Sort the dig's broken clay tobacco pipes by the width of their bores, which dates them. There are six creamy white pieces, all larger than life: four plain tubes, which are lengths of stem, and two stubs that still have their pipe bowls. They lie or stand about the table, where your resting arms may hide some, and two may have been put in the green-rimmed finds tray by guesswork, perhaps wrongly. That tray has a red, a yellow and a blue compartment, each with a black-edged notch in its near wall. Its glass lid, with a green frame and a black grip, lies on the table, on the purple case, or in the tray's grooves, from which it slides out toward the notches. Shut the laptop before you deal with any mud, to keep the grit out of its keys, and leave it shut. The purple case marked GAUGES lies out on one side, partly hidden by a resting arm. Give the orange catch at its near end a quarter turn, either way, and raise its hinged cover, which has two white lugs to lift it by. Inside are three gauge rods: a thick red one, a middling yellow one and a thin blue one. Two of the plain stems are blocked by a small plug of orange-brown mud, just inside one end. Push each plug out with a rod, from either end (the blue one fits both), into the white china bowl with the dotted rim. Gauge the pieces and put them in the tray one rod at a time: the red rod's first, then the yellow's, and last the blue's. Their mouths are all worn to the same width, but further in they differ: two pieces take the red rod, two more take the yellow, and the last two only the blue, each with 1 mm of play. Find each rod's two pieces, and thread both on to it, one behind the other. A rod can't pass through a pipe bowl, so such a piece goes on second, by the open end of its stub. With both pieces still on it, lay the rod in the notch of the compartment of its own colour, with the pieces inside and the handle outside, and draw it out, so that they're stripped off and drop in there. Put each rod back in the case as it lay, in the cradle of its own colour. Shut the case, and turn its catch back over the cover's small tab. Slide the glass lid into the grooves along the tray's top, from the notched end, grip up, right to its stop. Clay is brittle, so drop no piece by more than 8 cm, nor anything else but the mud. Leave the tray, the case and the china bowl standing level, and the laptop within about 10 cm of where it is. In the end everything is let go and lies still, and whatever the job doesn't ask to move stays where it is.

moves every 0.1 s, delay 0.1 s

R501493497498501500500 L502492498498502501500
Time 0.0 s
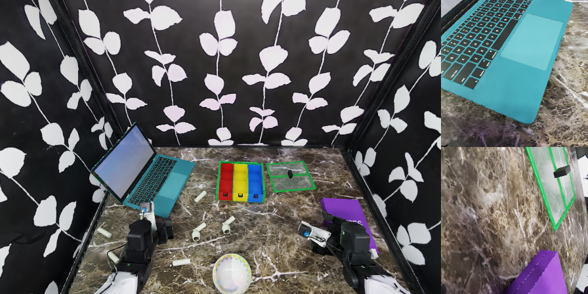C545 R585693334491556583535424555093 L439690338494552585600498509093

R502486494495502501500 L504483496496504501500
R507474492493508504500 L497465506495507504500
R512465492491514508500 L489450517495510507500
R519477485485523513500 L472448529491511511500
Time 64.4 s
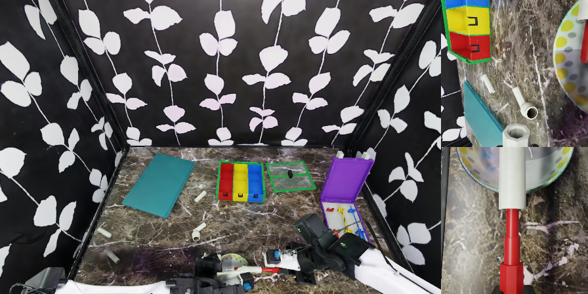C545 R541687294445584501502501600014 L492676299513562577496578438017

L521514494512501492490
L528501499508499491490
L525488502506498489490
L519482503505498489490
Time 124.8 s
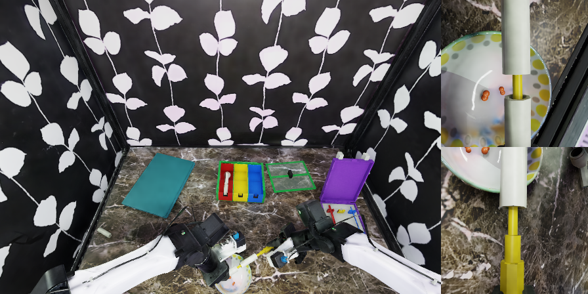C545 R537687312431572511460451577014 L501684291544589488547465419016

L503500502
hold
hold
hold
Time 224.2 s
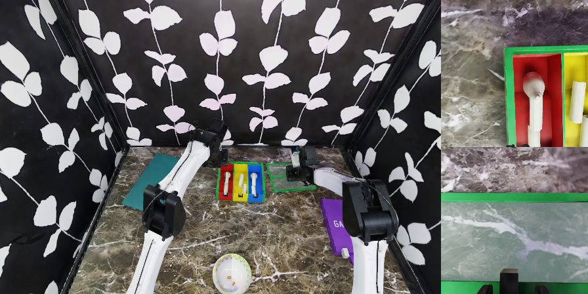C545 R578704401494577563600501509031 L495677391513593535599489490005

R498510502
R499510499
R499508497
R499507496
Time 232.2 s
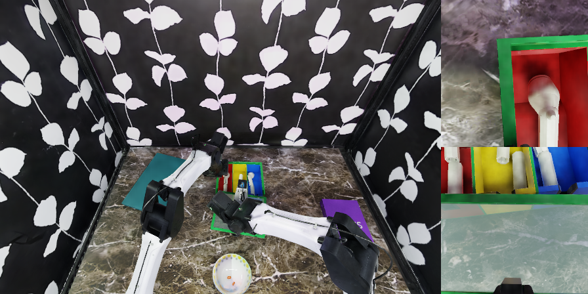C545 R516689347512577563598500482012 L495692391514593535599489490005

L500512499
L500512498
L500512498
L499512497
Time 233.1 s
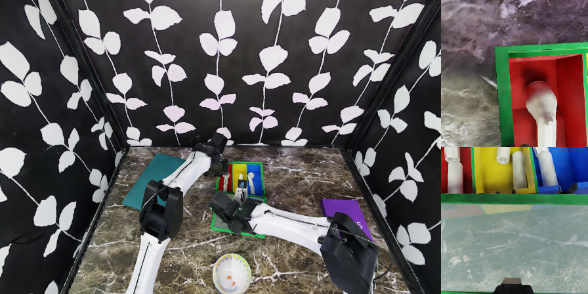C545 R516689347512577563598500482012 L496692392515591538599488489005

L498511496497500502500
L498511496497500501500
L498511496497500501500
L499511496497500501500
L499511496497500502500
R498503502 L499511496497500502500
R496505505 L498511496497500501500
R496507505 L498511496497500501500
R495506505 L498511496497500501500
R495505504 L499511496497500502500
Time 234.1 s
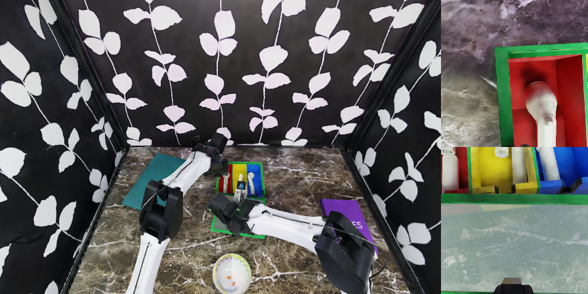C545 R515691347513577563598498482012 L496692392515591538599488489005

R497508502 L498511496497500502500
R498507501 L498511496497500501500
R500506500 L498511496497500501500
R501505499 L498511496497500502500
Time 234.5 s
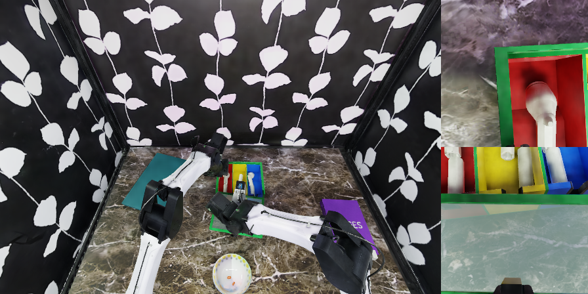C545 R514692348511576564598500482012 L496692392515591538599488489005

R502505499 L499511496497500502500
R502505499 L499511496497500502500
R502505499 L498511496497500501500
R502505499 L497511496497500502500
R502505498 L498511496497500502500
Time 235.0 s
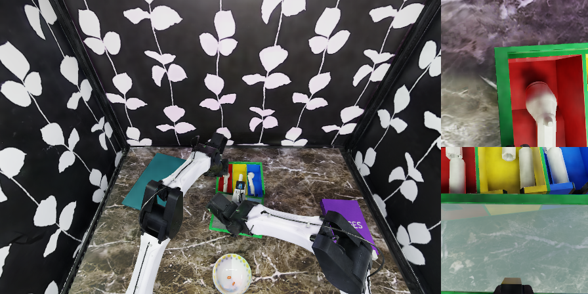C545 R514692348511576564598501482012 L496692392515591538599488489005

R502504498 L498511496497500502500
R502504498 L498511496497500502500
R502504498 L497511496497500502500
R502504498 L498511496497500502500
R502504498 L498511496497500502500
R502504498 L498511496497500502500
R502504498 L497511496497500502500
R502504498 L498511496497500502500
R502503498 L498511496497500501500
R502503498 L498511496497500501500
R499503498 L498511496497500502500
R497504498 L498511496497500502500
R495504498498500500490 L498511496496500502500
R493504499 L497511496496500502500
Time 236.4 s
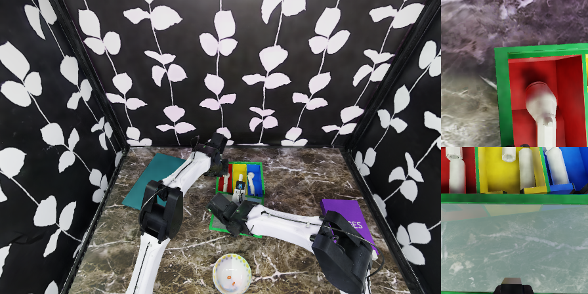C545 R514692349511575565598501482012 L496692392515591538599488489005

R493503499 L498511496497500502500
R494502498 L498511496497500502500
R494503499498496501490 L498511496496500502500
R494503501498494501490 L498511496496500502500
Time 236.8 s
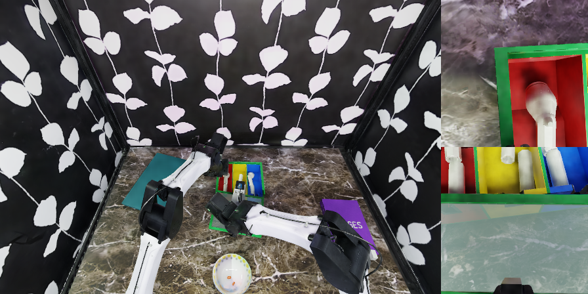C545 R514692349512575565598501481012 L496692392515591538599488489005

R496503501498492501490 L498510496497500502500
R497503502497491501490 L498511496497500502500
R497503502497490501490 L498510496497500501500
R498503501496490501490 L498510496497500501500
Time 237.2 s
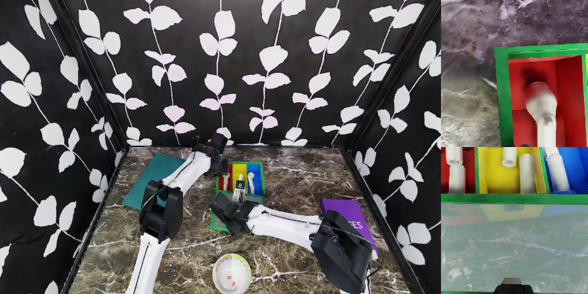C545 R515693350511574566599501484012 L496692392515591538599488489005

R499503500496491501490 L498510496497500501500
R500503500496492502490 L499510496497500501500
R499503498496494502490 L499510496497500501500
R498503497496495502490 L499509497497500501500
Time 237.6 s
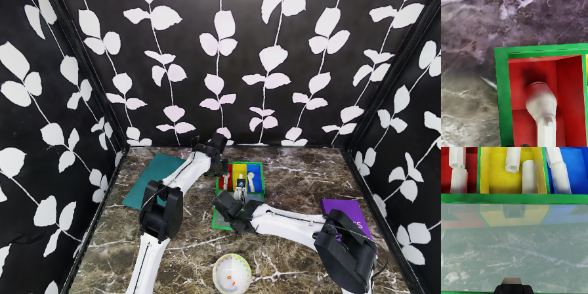C545 R515693352507574567599500489012 L496692392515591538599488489005

R497503496495497502490 L499509497
R497503495495497502490 L499509497
R497503497495497501490 L500509497
R498503499495496501490 L499509497
R498502501494496501490 L499509497
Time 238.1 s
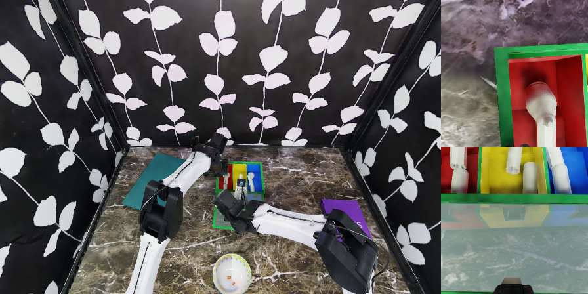C545 R516693352507574567599500490012 L496692392515591538599488489005

R498502503494497501490 L499509497
R497501504495497502490 L500509497
R497501505495498502490 L500509497
R498502506496498501490 L499509497
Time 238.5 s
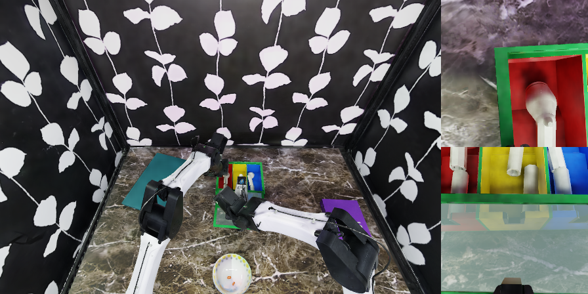C545 R516692354505576565600500492012 L496692392515591538599488489005

R498501508496499501490 L499509497
R498501509497499501490 L499509497
R498501510 L499509497
R498500510 L499509497
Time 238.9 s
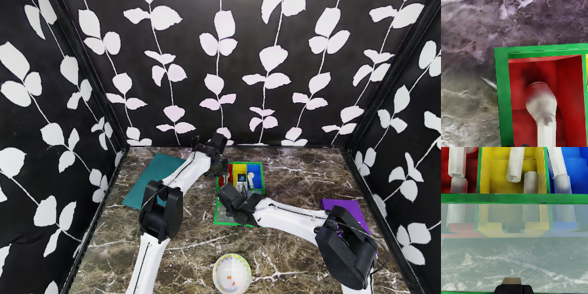C545 R516692356505576564600500492012 L496692392515591538599488489005

R498500511 L500509497
R499499511 L500509497
R499499511499500501490 L499509497
R499499508 L499509497
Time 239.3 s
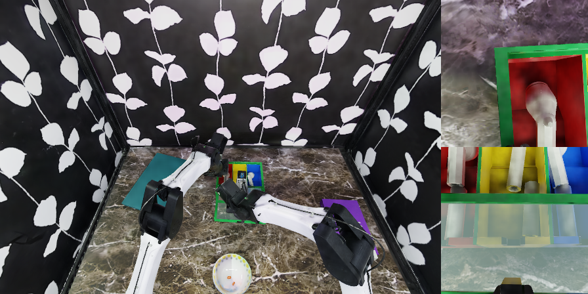C545 R517692359505577564600500492012 L496692392515591538599488489005

R498499505 L499509497
R498499504 L499509497
R498499504 L499509497
R498499503 L499509497
R498499503 L500509497
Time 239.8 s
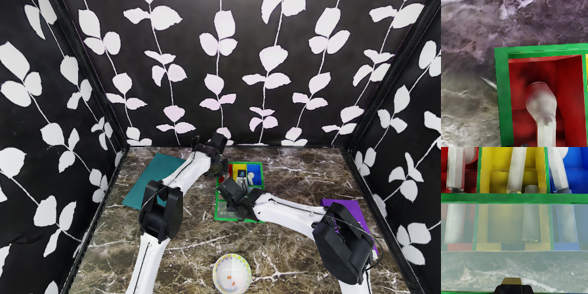C545 R517692360504577564600500492012 L496692392515591538599488489005

R499499502 L500509497
L499509497
L499509497
L499509497
